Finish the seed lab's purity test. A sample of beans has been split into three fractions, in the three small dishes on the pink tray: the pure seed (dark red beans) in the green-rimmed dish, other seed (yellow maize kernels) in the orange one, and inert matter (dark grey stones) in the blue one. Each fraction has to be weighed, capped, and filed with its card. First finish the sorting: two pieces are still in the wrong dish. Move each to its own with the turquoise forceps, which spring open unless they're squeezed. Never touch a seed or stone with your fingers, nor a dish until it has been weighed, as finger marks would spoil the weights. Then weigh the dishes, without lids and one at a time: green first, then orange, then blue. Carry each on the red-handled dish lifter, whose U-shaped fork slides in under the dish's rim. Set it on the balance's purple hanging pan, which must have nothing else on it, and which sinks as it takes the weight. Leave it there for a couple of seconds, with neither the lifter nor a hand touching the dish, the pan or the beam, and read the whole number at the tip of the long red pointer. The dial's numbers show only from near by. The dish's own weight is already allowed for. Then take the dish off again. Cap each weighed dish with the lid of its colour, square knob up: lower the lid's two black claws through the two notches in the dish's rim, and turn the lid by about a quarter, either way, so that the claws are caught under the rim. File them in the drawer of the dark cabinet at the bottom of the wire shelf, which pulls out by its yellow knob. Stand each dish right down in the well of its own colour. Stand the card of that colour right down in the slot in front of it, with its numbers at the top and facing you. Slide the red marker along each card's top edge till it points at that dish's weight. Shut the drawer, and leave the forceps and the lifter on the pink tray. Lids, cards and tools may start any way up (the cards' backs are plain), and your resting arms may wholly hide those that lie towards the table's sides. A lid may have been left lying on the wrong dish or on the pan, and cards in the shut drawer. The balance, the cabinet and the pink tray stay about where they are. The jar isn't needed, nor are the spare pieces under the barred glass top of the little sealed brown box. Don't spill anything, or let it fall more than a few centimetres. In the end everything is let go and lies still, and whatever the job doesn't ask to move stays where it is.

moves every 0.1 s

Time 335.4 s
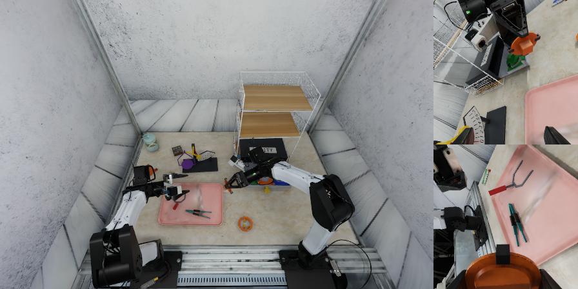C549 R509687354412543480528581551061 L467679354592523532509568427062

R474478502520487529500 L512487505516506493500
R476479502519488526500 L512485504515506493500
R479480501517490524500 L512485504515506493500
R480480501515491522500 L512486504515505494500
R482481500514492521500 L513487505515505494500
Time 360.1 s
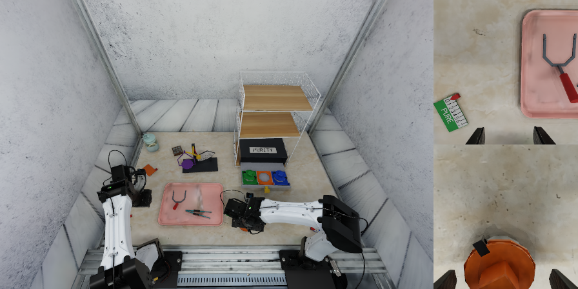C549 R531717323505598520599498484084 L421687337500594533600500499042

R496510502
R496507502
R496505501500500500495
R497505501500500500495
R497505501500500500494
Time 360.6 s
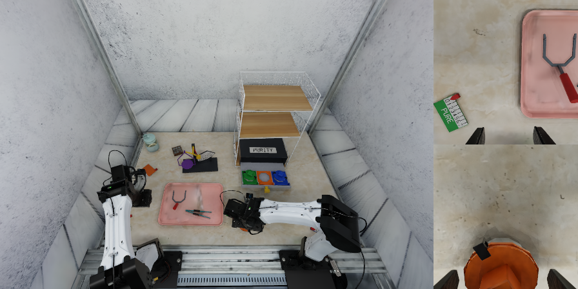C549 R531718323504598520599499484080 L421687337500594533600500499042

R497505501
R498504501
R499503500
R499501500
hold
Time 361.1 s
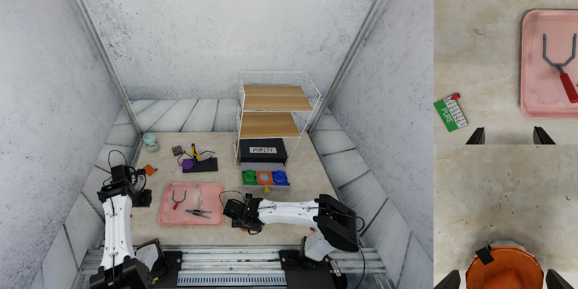C549 R530719324504598521599499484078 L421687337500594533600500499042

R500500500500500500495
R500500500500500500495
R500500500500500500494
R501500500500500500494
R501500500500500500494
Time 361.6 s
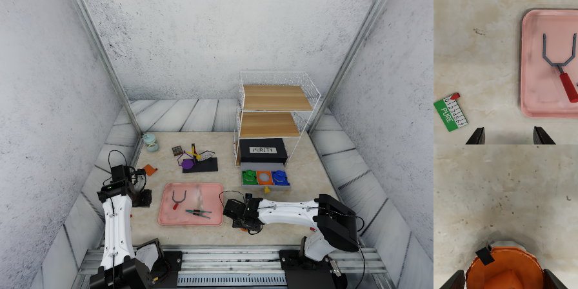C549 R530719324504598521599499484068 L421687337500594533600500499042

R500500500500500500494
R500500500500500500494
R500500500500500500494
R500500500500500500495
R500500500500500500495
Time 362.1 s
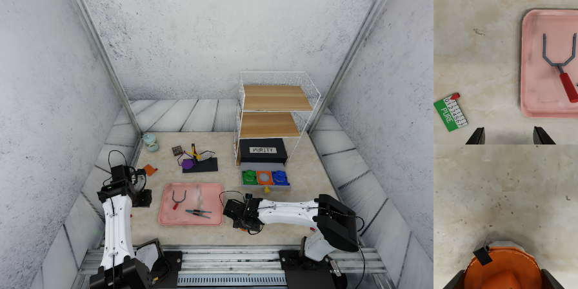C549 R530719324504598521599499484065 L421687337500594533600500499042

R500500500500500500507
hold
hold
hold
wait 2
R500497500500500500490 L512491501502501499514
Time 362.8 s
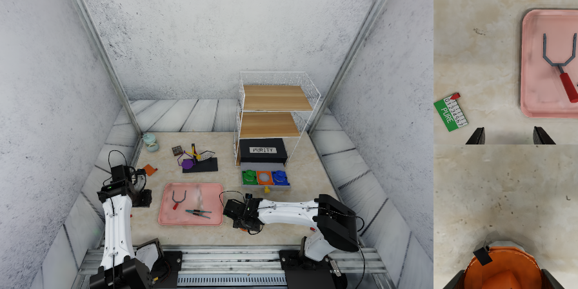C549 R530719324504598521599499484065 L421687337500594533600500499046

R500493500 L525482502505502498514
R500491500 L533475503508503497508
R500481499 L536477505512501495500
R501471499 L538483507514500494500
R500465499 L538491507513500494500
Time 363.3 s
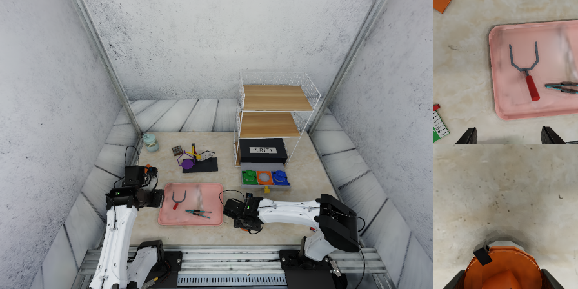C549 R530716323506598520599498484065 L437681337508590543599497488056

R503456498500503502490 L538497509514500493500
R508452495500505501490 L537499512516499493500
R510457494500506501490 L530497514516498494500
R515457492500508501490 L529495516518498493500
R519456490499510500490 L530492518520498493500
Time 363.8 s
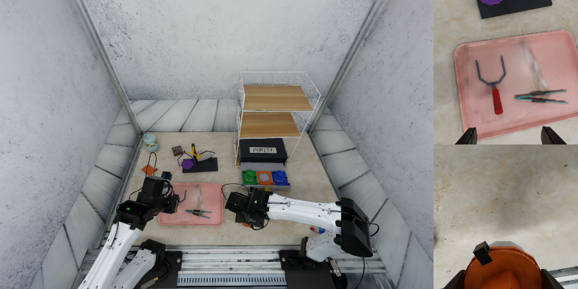C549 R532701323504598521597501478065 L452683336518581556597493479056

R518460491499510500490 L527493517518498494500
R519457493500511501490 L530492518520498493500
R523457493500513501490 L532489520522497492500
R522461494500512501490 L529489518521497492500
R523458499500514502490 L529487519521497491500
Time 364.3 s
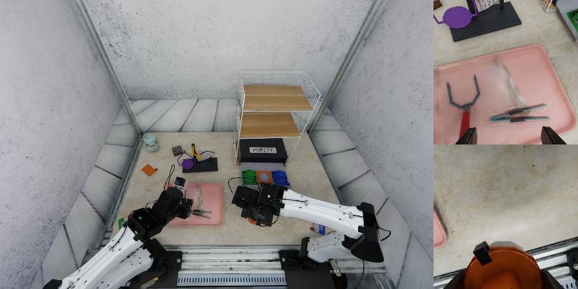C549 R537687321504598521594504465064 L466686338527569567595493469056

R525458504500515502490 L529485520522496490500
R523462505500514501490 L525485518520497491500
R519465512500514502490 L527484516520498491500
R517468520499515502490 L526484517519497491500
R513473521499513502490 L523486515517497492500
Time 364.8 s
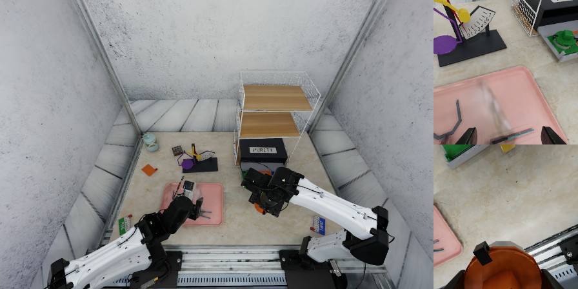C549 R543674329504598522584508446064 L476686340533553578593494464056

R505481525499513501490 L523486514516497492500
R498488528498512501490 L523484514516498492500
R495490527498511502490 L521485512515498492500
R492494531499512503490 L520486511514498493500
R488496531500513504490 L521485511515499493500
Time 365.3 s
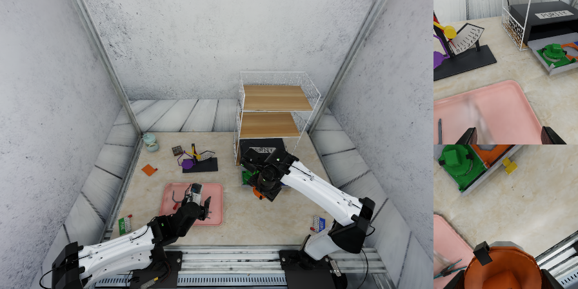C549 R542671341507598520574508433064 L484687342536541583592495462056

R488497528500512504490 L519484510514499493500
R484502530501512504490 L518485509513499494500
R481504532501512505490 L519484509513499493500
R481503530502511505490 L517484508512499493500
R479508531502511505490 L517486507512500494500
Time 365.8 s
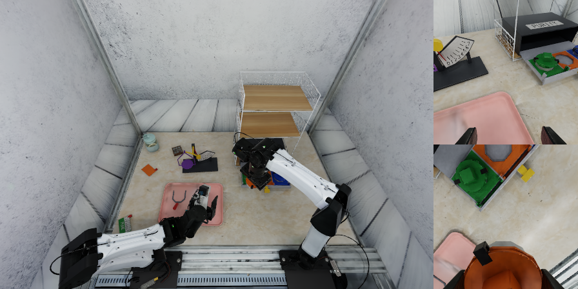C549 R537674354509598518563509423064 L492688344539532586591498460056

R478511530502511505490 L518485507512500494500
R479510527502510505490 L516486507511500494500
R480517525502509505490 L517486507511500494500
R481523522502508505490 L517485506512499493500
R484521518503506504490 L516486505511500494500
